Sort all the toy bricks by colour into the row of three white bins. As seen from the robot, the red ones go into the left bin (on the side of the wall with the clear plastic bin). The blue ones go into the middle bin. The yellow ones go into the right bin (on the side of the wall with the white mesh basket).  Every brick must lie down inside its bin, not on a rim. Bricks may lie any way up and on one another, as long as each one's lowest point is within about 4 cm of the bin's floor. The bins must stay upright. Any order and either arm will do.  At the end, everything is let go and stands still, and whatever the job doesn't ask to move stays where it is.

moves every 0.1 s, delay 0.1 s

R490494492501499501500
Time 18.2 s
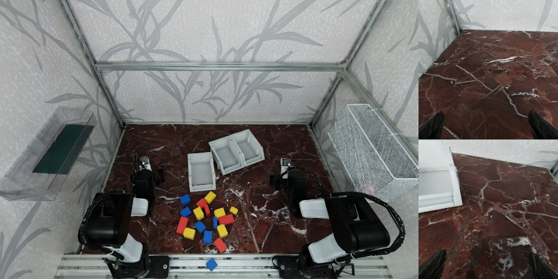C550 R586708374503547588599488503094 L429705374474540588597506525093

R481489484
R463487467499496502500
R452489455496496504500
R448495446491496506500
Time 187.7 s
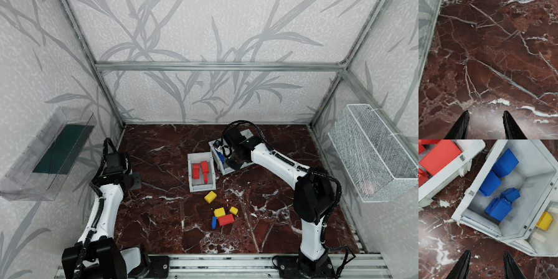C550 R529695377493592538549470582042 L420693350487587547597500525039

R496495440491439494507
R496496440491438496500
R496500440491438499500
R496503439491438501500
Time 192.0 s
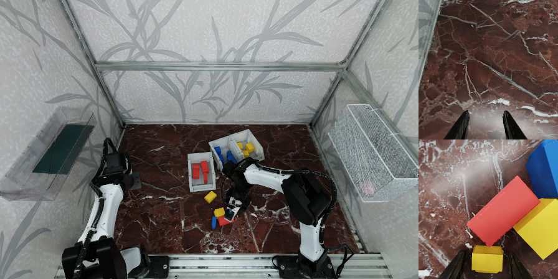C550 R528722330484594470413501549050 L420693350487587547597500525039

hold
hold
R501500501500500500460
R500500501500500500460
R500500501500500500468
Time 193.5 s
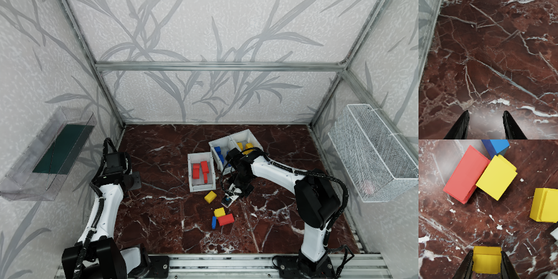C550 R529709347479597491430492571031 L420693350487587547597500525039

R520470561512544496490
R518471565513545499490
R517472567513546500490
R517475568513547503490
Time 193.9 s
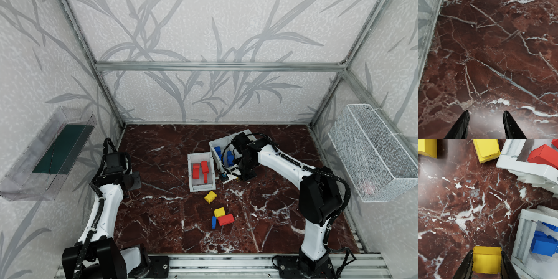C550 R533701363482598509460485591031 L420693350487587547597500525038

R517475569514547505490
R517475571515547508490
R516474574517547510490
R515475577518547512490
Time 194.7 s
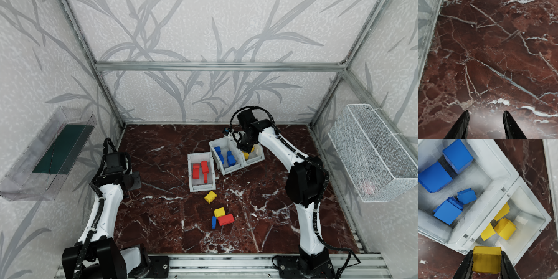C550 R541694404494591542546465581031 L420693350487587547597500525038

R515494573518540518490
R512503554513530513490
R508507538510521509490
R505499522508513506490
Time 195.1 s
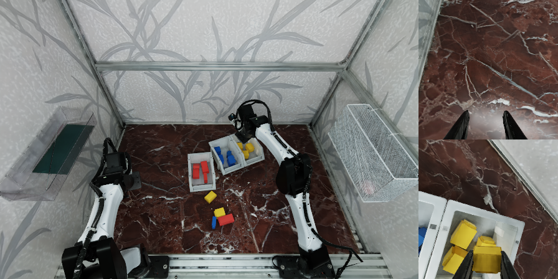C550 R545701422501586550576467556031 L420693350487587547597500525038

R502487518509508505490
R501478518510505504490
R501477518511504503490
R501479517510503503490
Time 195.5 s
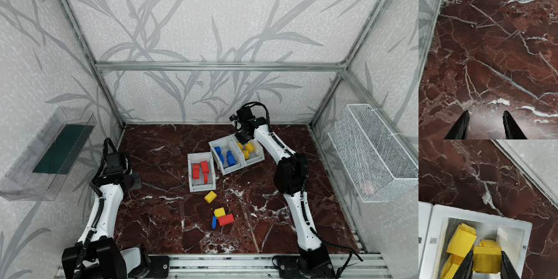C550 R545703422502587550579468552031 L420693350487587547597500525038

R502482515509503502490
R502483513508502502490
R502485510506501502490
R502487507505501501490
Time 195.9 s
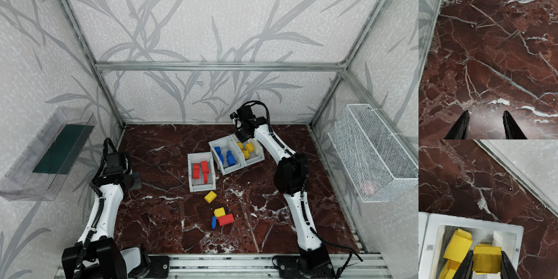C550 R546701425502584554580467549031 L420693350487587547597500525038

R501489504503500501490
R499491502
R498492500
R499495499
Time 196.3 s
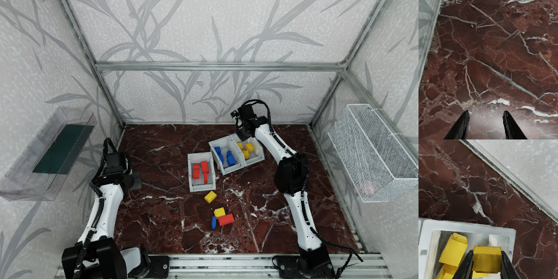C550 R546699427502582557581466547031 L420693350487587547597500525038

R499498498
R499499497
R499499498
R499499498
R499499498
R499499498
R500499498
R500499498
R500499498
R500499498
R500499498
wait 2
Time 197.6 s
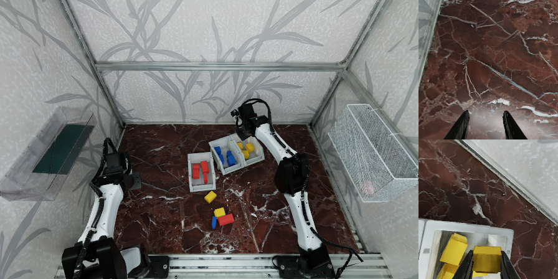C550 R546698427501582557581466548031 L420693350487588547597500525038

R500503499
R500504499
R500504499
R501513499498500499490
R502522499497500499490
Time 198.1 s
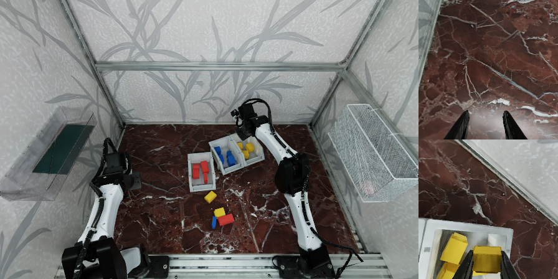C550 R546698426501582557581466548031 L420693350487588547597500525038

R501533500495500498490
R500539503495500498490
R499538506496501499490
R499543506496501498490
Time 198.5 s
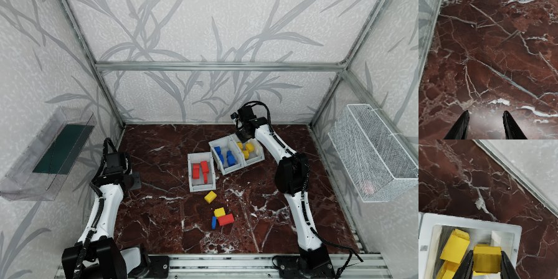C550 R547702425502584553580467549031 L420693350487588547597500525038

R500536506497501499514
R499526506499501499509
R499519506500501500508
R500519506
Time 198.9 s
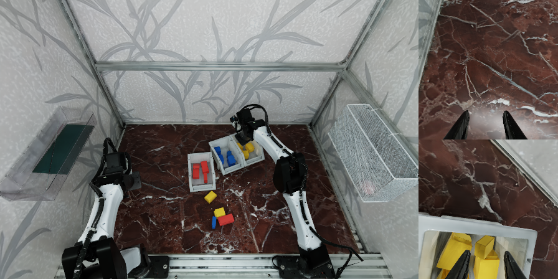C550 R546707425503586551580467550040 L420693350487588547597500525038

R500520505
R500520504
R500520503
R501515502
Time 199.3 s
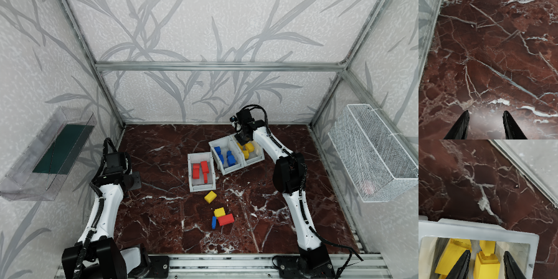C550 R546710426503586551580467550040 L420693350487588547597500525038

R501508501
hold
R501498501
hold
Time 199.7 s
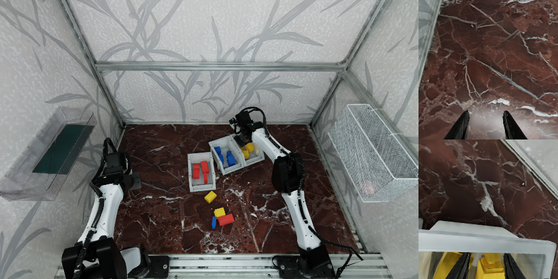C550 R546713426503586551580467550040 L420693350487588547597500525038

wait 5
R501477501503500501500
R500455501507500502500
R498434497510501504500
R496413492513503506500
R487407475514509511500
R478416458513515515500
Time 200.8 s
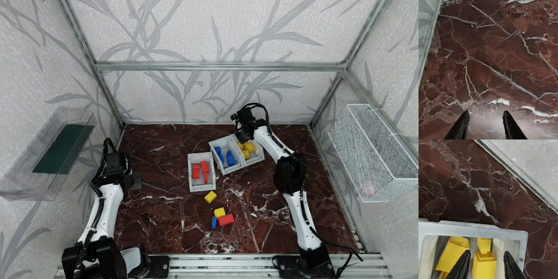C550 R547701426503583556583467546040 L420693350487588547597500525038

R466442442509521518500
R455461437507525521500
R453478435504528523510
R459486436502531524510
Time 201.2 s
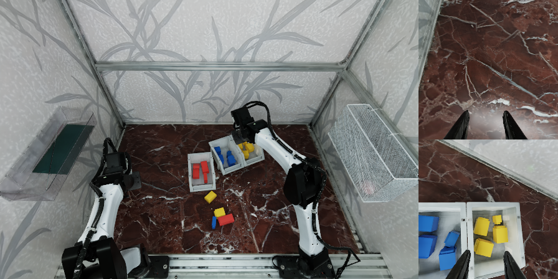C550 R535686405502580560595479525043 L420693350487588547597500525038

R465490436501534523506
R468492435500535522500
R469504432497535518500
R471517430494535515500
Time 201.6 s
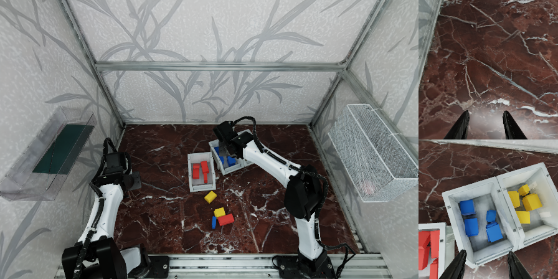C550 R522686389503581559600496500049 L420693350487588547597500525038

R474522429493536512500
R477525429492536509500
R479531431492536505500
R479532433493536503500
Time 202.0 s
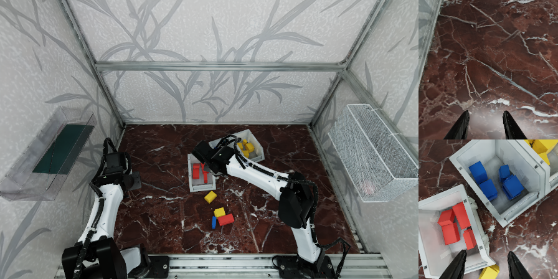C550 R507693365509586550594510466049 L420693350487588547597500525038

R482534438495534499500
R487536442496531496500
R498534459497523493500
R509531474498516490500
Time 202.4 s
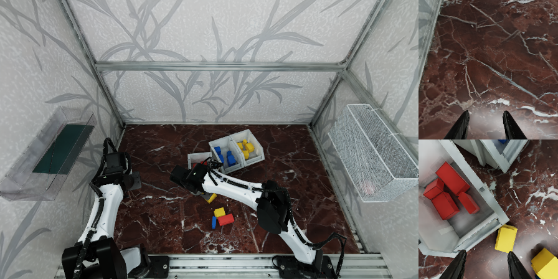C550 R497704349517589543582512444049 L420693350487588547597500525038

R515517487499510491500
R514504494500506493500
R512497495500503494500
R511495496500501494500
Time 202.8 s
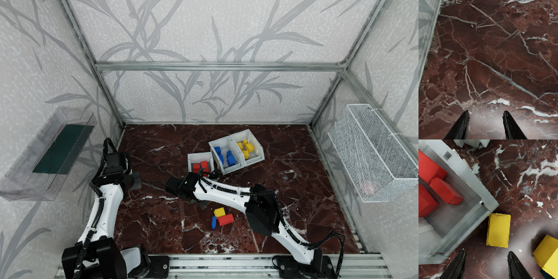C550 R497711345524589540575509435049 L420693350487588547597500525038

R512497496499500493500
R513498496499499493500
R511499496499499494500
R508499497500499495500
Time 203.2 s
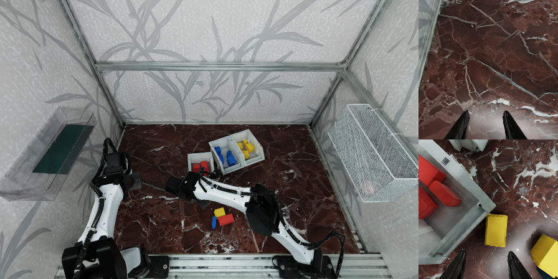C550 R498710345526588539575507434049 L420693350487588547597500525038

R506500498500499496500
R504500499
R502501500
hold
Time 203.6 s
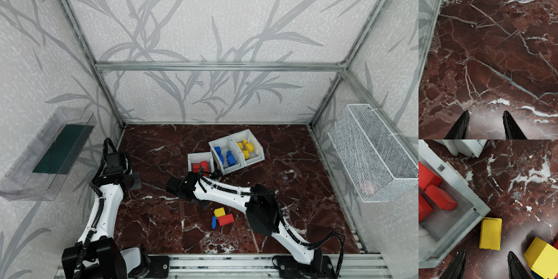C550 R500710344529587540575505434049 L420693350487588547597500525038

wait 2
R501510499498500498500
R502518499498500496500
R502528498497500495500
R501533499497500495500
R500528500498500497500
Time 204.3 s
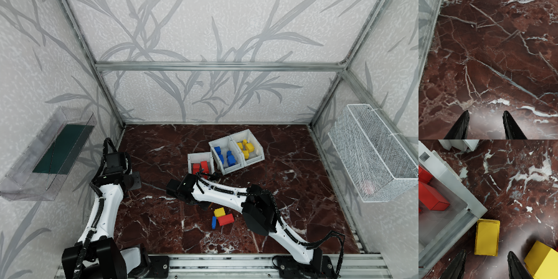C550 R501716344534586537575499434049 L420693350487588547597500525038

R498523500499500498500
R497513500
R497507501
R496502502
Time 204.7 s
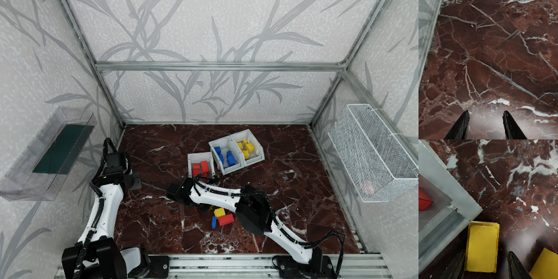C550 R502722344537586536575495434049 L420693350487588547597500525038

R496501502
R496501502
R496501501
R497501501
R497500501
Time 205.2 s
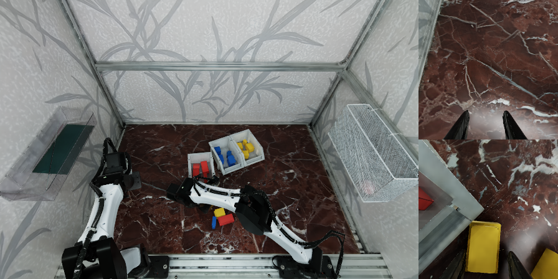C550 R501722344536586536575496434049 L420693350487588547597500525038

hold
hold
hold
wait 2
R499499500500500501460
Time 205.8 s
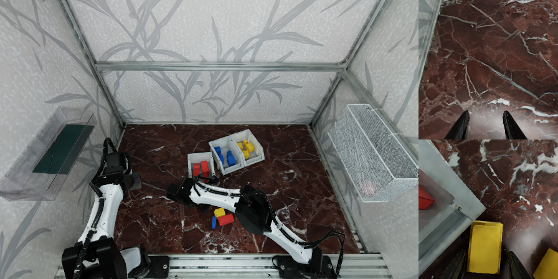C550 R501722344536586537575496434049 L420693350487588547597500525038

R500500500500500501460
R500500500499500500469
R501501499499500500470
R501500499499500500470
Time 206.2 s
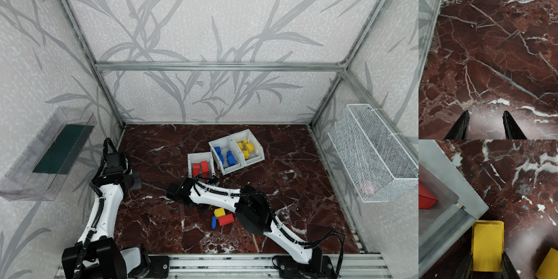C550 R500722344535586537575498434031 L420693350487588547597500525038

R500500493
R498499487
R497498483
R497498479
R499498482
R502498487
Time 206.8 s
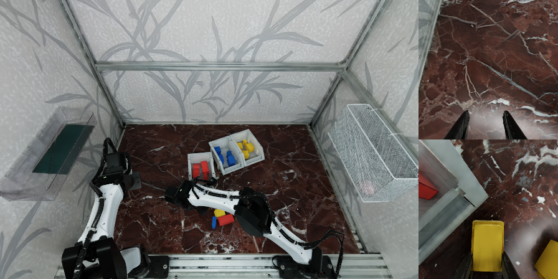C550 R499722341534586538576498436031 L420693350487588547597500525038

R504498491
R504498492
R504498492
R504498492
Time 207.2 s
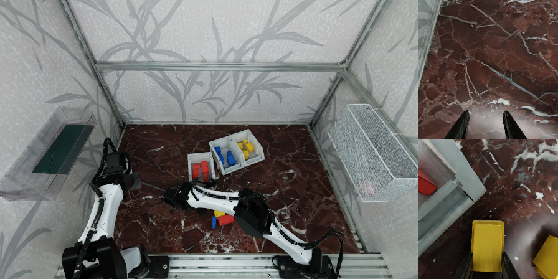C550 R498722341534586538576499435031 L420693350487588547597500525038

R504498493
R503498493
R502498495
R501498496
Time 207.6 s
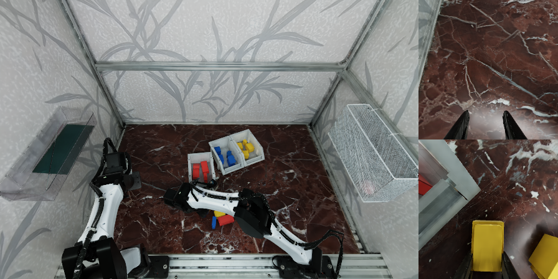C550 R499722340536586538575498434031 L420693350487588547597500525038

R500498498
R499498499
R499498500
R498498501
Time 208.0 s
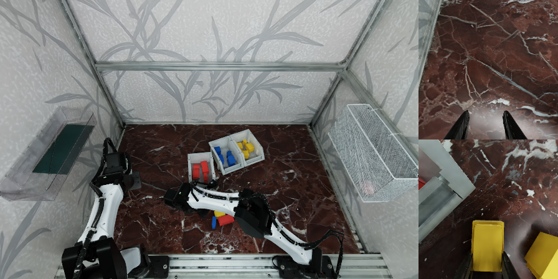C550 R500722339536586536575496434031 L420693350487588547597500525038

R498498501
R498498501
R498498501
R498498501
R498498501
R498498502
R498498502
R498498501
R498498502
R498498502
R498498502
R497480502502500504490
R497461502504500507490
R501440505505499510490
R506427507505497512490
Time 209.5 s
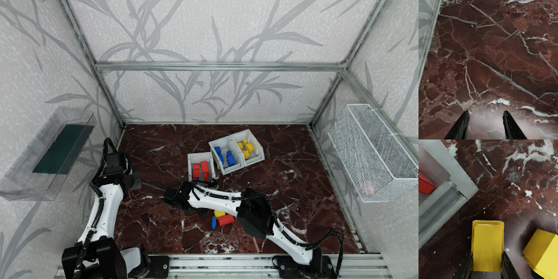C550 R499716339532587537575500434031 L420693350487588547597500525038

R522432520504492509490
R537445531502487504490
R548466547501481497490
R549478558501477494490
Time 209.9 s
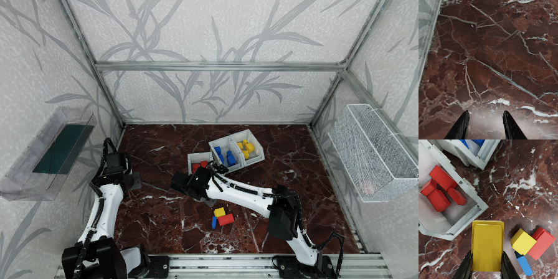C550 R505692343518589543580512441031 L420693350487588547597500525038

R546489561501472491490
R543493561501469489490
R540503563498467486490
R540511564496466483490
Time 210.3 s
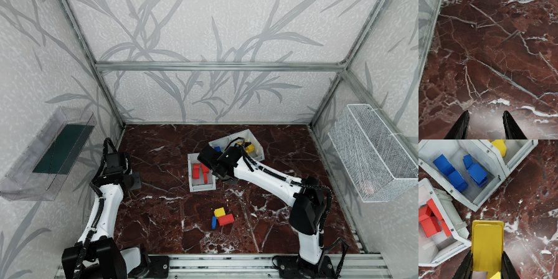C550 R526685363517588544593501463031 L420693350487588547597500525038

R541513565495466482490
R542514564494466482490
R541518564492466481490
R540519566491466482490
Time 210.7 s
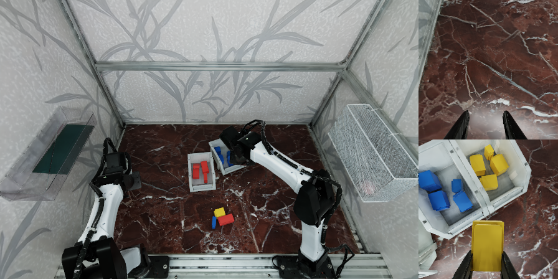C550 R541686378519588543598485487031 L420693350487588547597500525038

R538521565490467483490
R539524561489468485490
R528527546490474488490
R519531530490480491490
